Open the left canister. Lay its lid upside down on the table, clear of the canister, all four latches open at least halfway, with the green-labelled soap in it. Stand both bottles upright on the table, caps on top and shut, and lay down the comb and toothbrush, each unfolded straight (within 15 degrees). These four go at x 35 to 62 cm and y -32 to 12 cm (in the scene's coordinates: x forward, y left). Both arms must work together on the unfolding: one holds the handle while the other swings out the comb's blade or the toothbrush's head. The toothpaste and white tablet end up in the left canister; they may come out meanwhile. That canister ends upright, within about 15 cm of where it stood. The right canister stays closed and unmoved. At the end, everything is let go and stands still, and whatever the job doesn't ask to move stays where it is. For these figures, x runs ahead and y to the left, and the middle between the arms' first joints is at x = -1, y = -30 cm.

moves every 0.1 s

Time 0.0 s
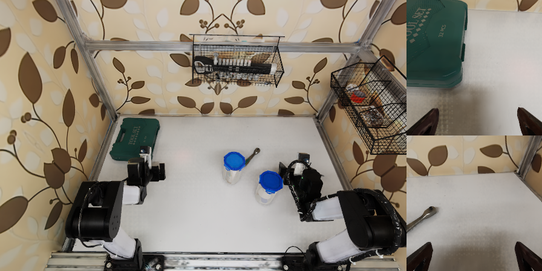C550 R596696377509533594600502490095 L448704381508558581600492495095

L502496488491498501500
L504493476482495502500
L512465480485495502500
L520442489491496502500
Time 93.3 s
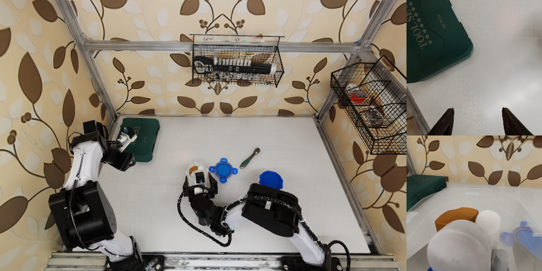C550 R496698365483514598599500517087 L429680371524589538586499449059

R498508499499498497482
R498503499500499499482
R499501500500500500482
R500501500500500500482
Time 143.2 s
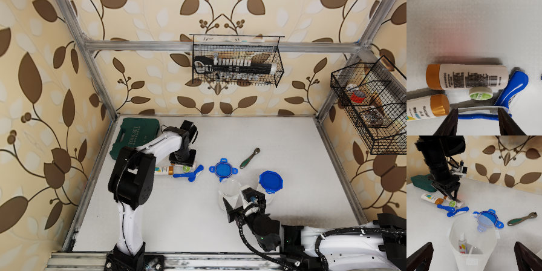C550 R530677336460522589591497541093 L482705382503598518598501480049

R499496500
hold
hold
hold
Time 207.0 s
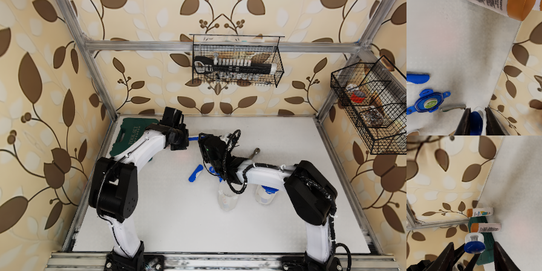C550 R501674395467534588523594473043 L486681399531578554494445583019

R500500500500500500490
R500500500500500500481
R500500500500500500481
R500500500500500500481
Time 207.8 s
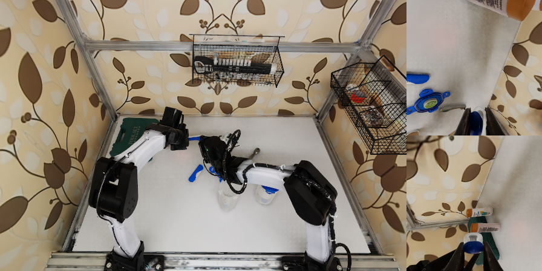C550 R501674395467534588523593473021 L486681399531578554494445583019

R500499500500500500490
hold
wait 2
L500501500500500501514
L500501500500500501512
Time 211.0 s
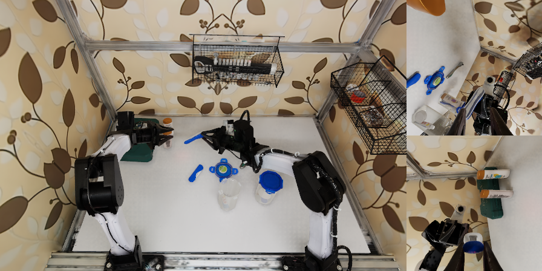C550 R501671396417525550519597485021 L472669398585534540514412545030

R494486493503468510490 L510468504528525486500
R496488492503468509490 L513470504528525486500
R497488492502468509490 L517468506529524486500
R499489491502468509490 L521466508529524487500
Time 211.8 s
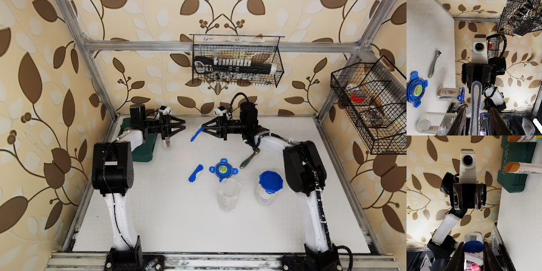C550 R501664400400506500506600497021 L485663404599505513504400506030

R502496500500479505490 L532494481503507496500
R502500500500484503490 L525490485503505497500
R502502497499490501490 L511486492505502498500
R502502496498493501490 L503485497505500499500
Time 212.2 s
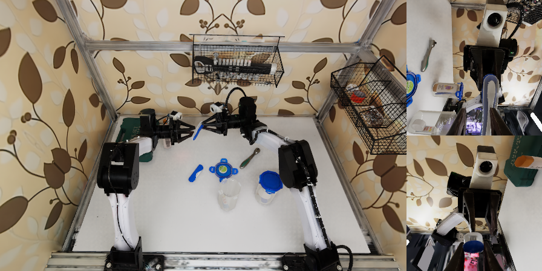C550 R501662401401501484501600500021 L495666398600502506502400508030

R502503496497495500490 L499485500505500499500
R502504498498497500490 L498486499505500499500
R501503499 L498486499505500499500
R501503500 L498486499505500499500
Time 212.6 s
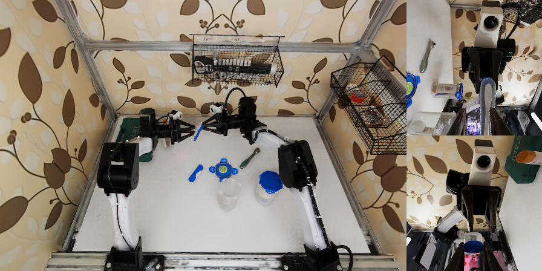C550 R501662401402501482501600500021 L495666398600502506501400507030

R501503500 L498488499504500499500
R501503500 L498490498
L499491498
L499493498
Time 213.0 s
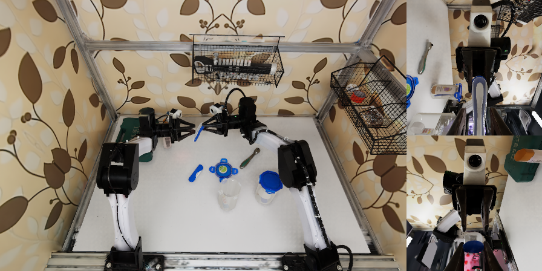C550 R501663401402501481501600498021 L495663398600501506500400504030

L500496499
hold
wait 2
L503502498
L507503496
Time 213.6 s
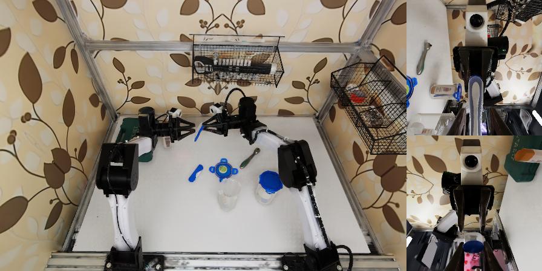C550 R501663401402501481501600498021 L495662398600501506500400503030

L508503495
L508502496
L509499497
L509498498
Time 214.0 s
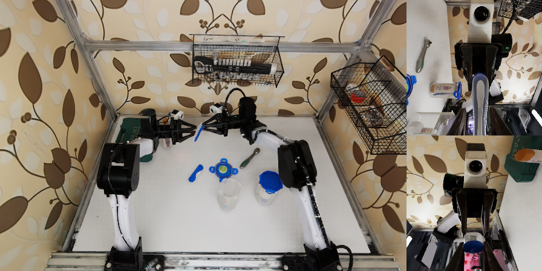C550 R501663401402501481501600499021 L496663396600500505500400504030

L510498498
L510499499
L507500500
L504500501
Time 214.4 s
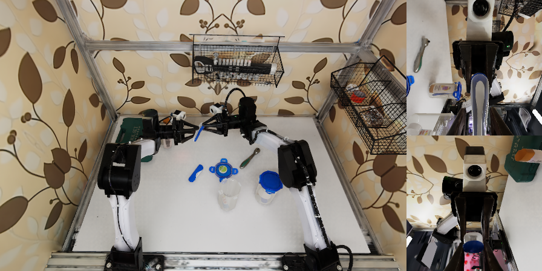C550 R501663401402501481501600499021 L499663395600500505500400504030

L502500502
L502499502
L502499502
L502499502
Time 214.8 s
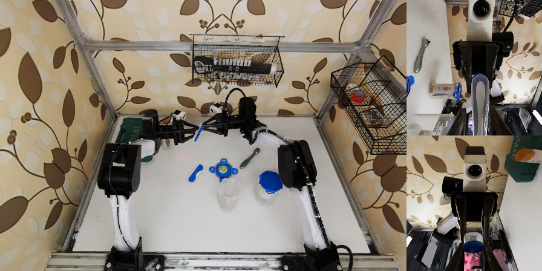C550 R501663401402501481501600499021 L499663395600500505500400504030

L502499501
hold
hold
hold
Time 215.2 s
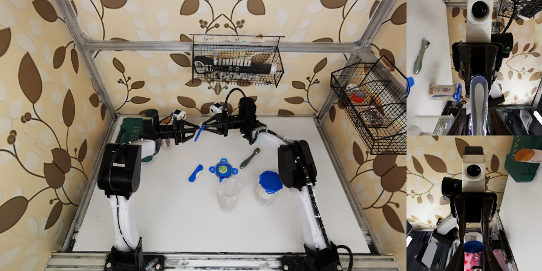C550 R501663401402501481501600499021 L499663396600501506500400503030

L500501500499500500495
L500501500499501500495
L500500500500501500492
L500500500500501500492
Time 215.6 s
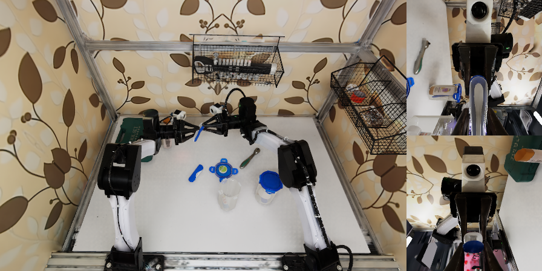C550 R501663400402501481501600498021 L499663396600501506500400503023

L500500500500501500492
L500500500500501500492
L500500500500501500495
L500500500500501500495
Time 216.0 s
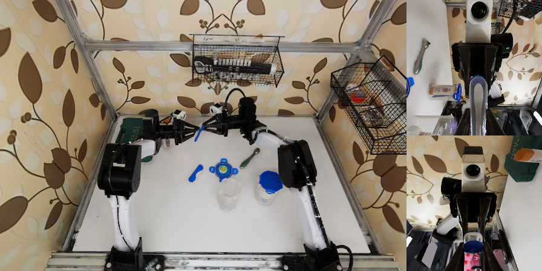C550 R501663400402501481501600498021 L499663396600501506500400504019

L500500500500501500506
hold
hold
hold
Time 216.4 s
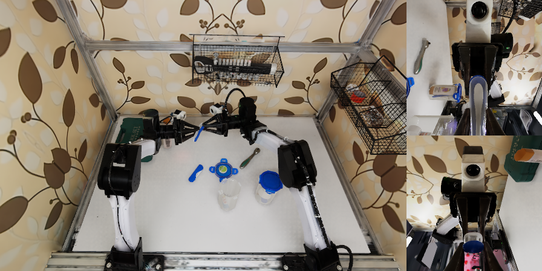C550 R501663400402501481501600498021 L499663396600501506501400504019

hold
hold
R502497507501508501490 L496499509501492500500
R504495513503516501490 L492498518501483500500
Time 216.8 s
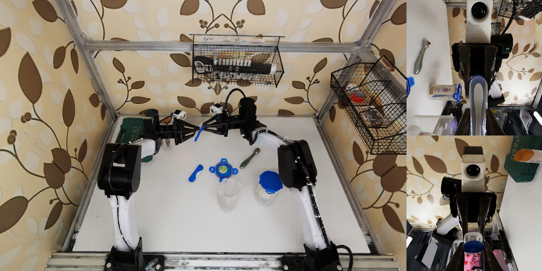C550 R502663401401501483501600498021 L499663396600501507501400504019

R507495516503521501490 L487498522501476500500
R508493517503524501490 L484496524502472499500
R510488518503526502490 L481492523502470499500
R511484519504528502490 L479487523503469499500
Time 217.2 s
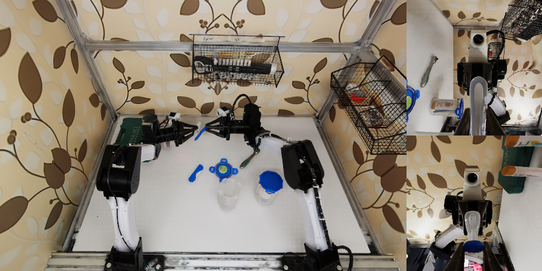C550 R504666403400502499502600496021 L497667400597503525501400506019

R512482519505530502490 L477486523504467499500
R513482519505532501490 L475487522504466499500
R514485519504533501490 L473489521503465499500
R515486519504534501490 L471490521502464499500
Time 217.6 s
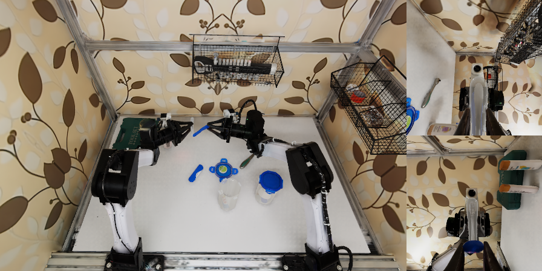C550 R507666405404503527501600495021 L491666406584504554502400505019

R516486518504534501490 L470491519502463498500
R517486518505535501490 L470490518503462498500
R518486517505536500490 L469490516503462498500
R519486517505536500490 L468490514503462498500
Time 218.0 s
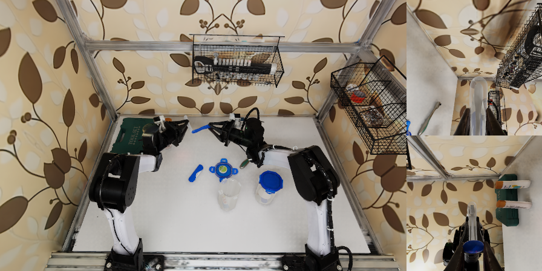C550 R508666405412504548501600495021 L487666410567506574502400506019

R520486516504537500490 L468490511503462498500
R520486515504537500490 L468490509503462498500
R520488514504537499490 L469491506503463498500
R521488513504537499490 L470492504503463498500
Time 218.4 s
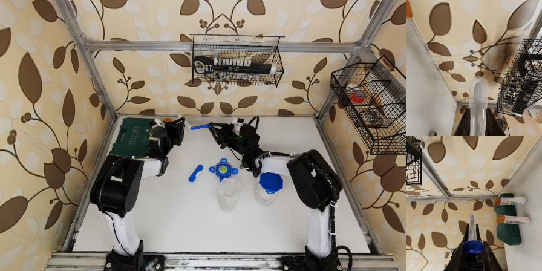C550 R509666406430504572501600495021 L482666413537507592502400506019

R520489512504537499490 L472492502503465498500
R520490511503536499490 L474492500503466498500
R520491510503535498490 L477493498503468498500
R519492509502534498490 L481494498503470499500
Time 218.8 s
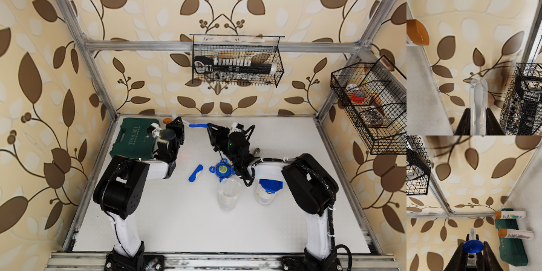C550 R507665405450504586500600496021 L478665414510506599502400506019

R517492508502532498490 L484494499503472499500
R515493509501531497490 L487496500503473499500
R509496509501526498490 L492499502502478499500
R501499508500521498490 L497504502501482499500
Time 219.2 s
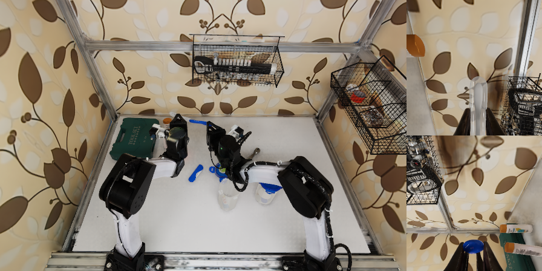C550 R508662405469501595500600499021 L477662415489502599500400502019

R502503508499515498490 L497507500500487500500
R504504508499511498490 L498508498499492500500
R505504507499507498490 L499508496499495500500
R504504506499505498490 L500509497499497500500
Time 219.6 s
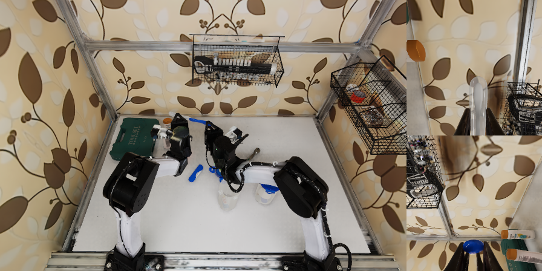C550 R507662405476501597500600499021 L476661416483502598500400502019

R503504506499505498490 L500509498499497500500
R503504506499505498490 L500508498
R503504505499504498490 L500508498
R503502503499503498490 L500505498
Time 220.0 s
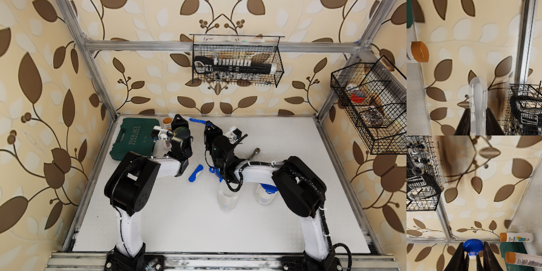C550 R507663406478501598500600499021 L476663415480502598500400502019

R503501502 L500503498
R501500501 L500502499
L499503499
L499503499
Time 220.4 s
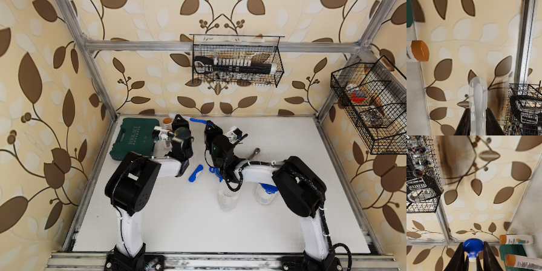C550 R508663407480502598501600498021 L476663415480502598500400502019

L499503499
L499503499
L499502500
hold
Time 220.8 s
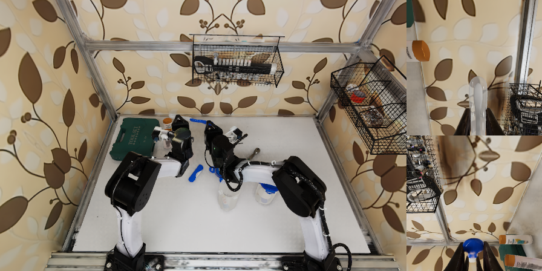C550 R508663407481502598502600498021 L476663415480502598500400502019

hold
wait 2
L499501500500500501514
L499501500500500500514
L499501500500500500509
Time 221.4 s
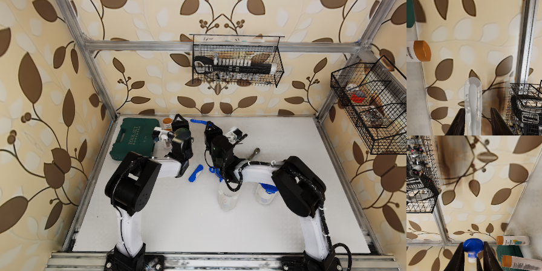C550 R508664407481503598503600497021 L476663415480502598500400502031

R499496499
R499495499501499503490
R499495499501498503490
R499495499501499502490
R499496499501499502490
R499496499501499502490
R499496499
R499496499
R499497499 L498501500499499501500
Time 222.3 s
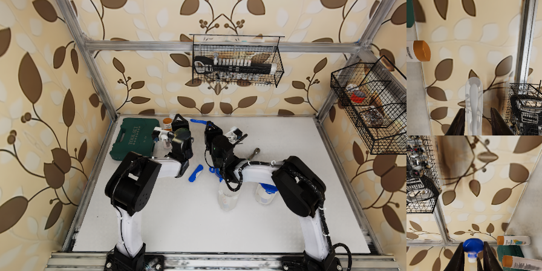C550 R508664407481503598503600498021 L476663415480502598500400502032

R500497499 L498499493
R500498499 L498497485498500502500
R498504499498498500490 L498507474491502509500
R496509498496497500490 L499511467485505514500
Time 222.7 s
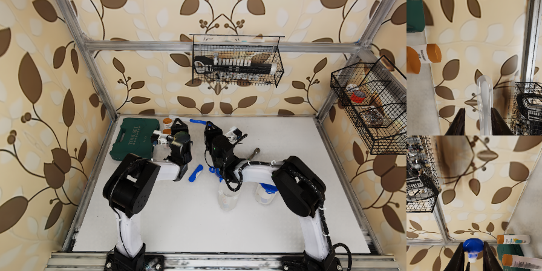C550 R508664407480503598502600497021 L475668410481507598505400508032

R499517501491496500490 L497512469480507520500
R503527504486495499490 L494510476477508524500
R511536509480494498490 L491512481474508527500
R516539513476494498490 L489518482472509529500
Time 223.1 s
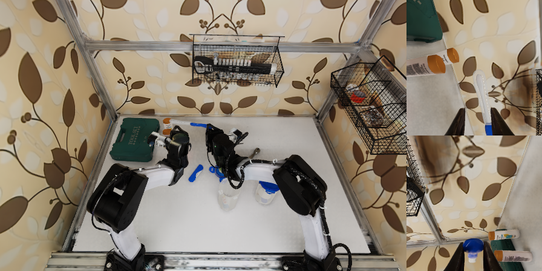C550 R509672409475515596502599485021 L475671402485524596527408527032

R517539513474494498490 L491522483471511530500
R515535512474494499490 L493520485472512529500
R510534510474494500490 L495515485473515528500
R507538508473493499490 L494512484473517526500
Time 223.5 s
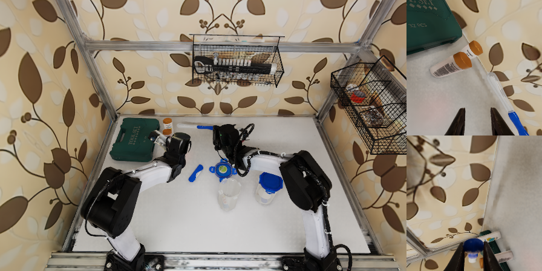C550 R516680415472536589502593464021 L474680398487546588555430545032

R505545507471493498490 L493511482473518525500
R505555506470493497490 L492511481473519525500
R505563503468494496490 L496510481474521524500
R505564501467494496490 L498509481474522524500
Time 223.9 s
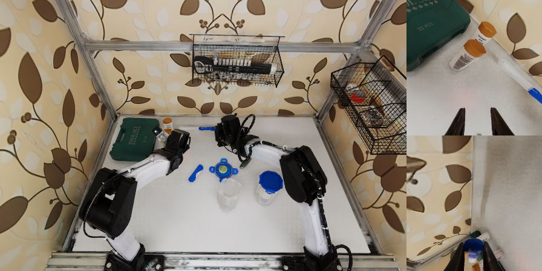C550 R517689420467555577504582443021 L473685394490565576577457547032

R502558500469494496490 L501508483474524522505
R501552500470494497490 L503511483474526521505
R499547499473495497490 L502517481473527520500
R499546498474495497490 L500520478472528519500
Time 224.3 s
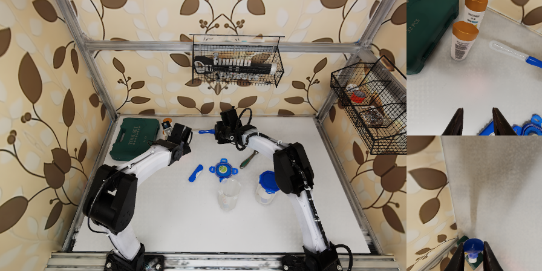C550 R517699426463569562506568427021 L475688391493579561593483532036

R497540504481496498490 L499519477472528518500
R495534510487497499490 L500516478473528517500
R499537502489499498490 L505514480474530515500
R502540494490499497490 L510513481474532513500
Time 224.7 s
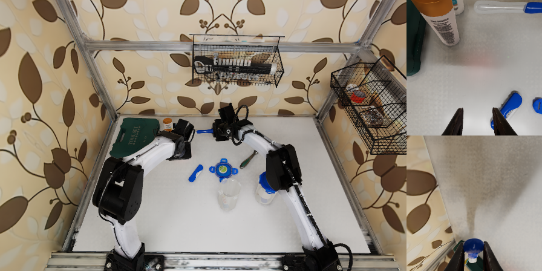C550 R514706431460573555507562422021 L477694387495591542600502506036

R505538487490500496490 L512512479474533510500
R505532489492500497490 L511512476474533508500
R505529490493500497490 L511512473474534506500
R505527490493500496490 L512512473473534505500
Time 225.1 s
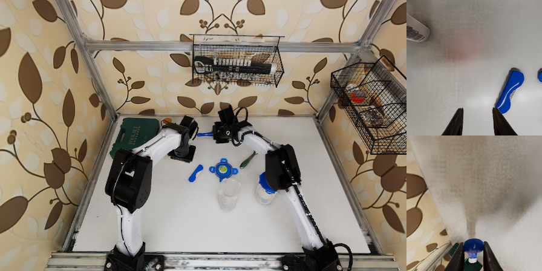C550 R514709430460575553508560420021 L481698384498597524597508478036

R505524492494500497490 L514511478476532504500
R505522493495500497490 L516511483478530503500
R505523493495500497490 L515508486483523503500
R505523493495500497490 L514504489486518502500
